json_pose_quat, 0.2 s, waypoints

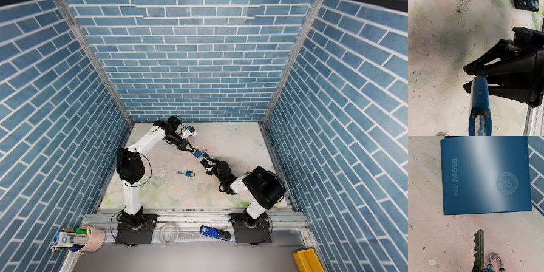R 319 -68 119, 78 59 -23, 61 -61 50, 19. L 343 14 199, -20 -74 -64, -76 -29 58, 6. Camera -139 -59 903, 64 0 -77, -1 -100 -1
{"right": {"position": [0.319, -0.068, 0.119], "rotation": [0.033, -0.648, -0.439, -0.622], "gripper": 0.019}, "left": {"position": [0.343, 0.014, 0.199], "rotation": [0.415, 0.799, -0.426, 0.094], "gripper": 0.006}}

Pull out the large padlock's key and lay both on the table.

{"right": {"position": [0.316, -0.078, 0.105], "rotation": [0.026, -0.659, -0.446, -0.605], "gripper": 0.015}, "left": {"position": [0.339, 0.014, 0.198], "rotation": [0.411, 0.802, -0.424, 0.089], "gripper": 0.000}}
